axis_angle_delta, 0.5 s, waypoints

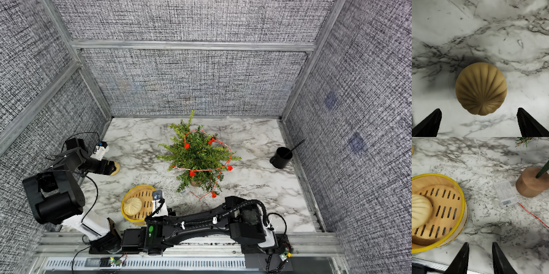R 98 104 121, 72 12 -69, 18 -98 2, 27. L 322 439 63, 38 -7 -92, -15 -99 1, 89. Camera -138 -51 860, 64 -1 -77, -1 -100 1

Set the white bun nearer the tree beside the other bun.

right gripper: 2.8
left position: -4.3 -6.7 4.5; rotation: 0.26 0.41 -0.87 14.9; gripper: 9.0
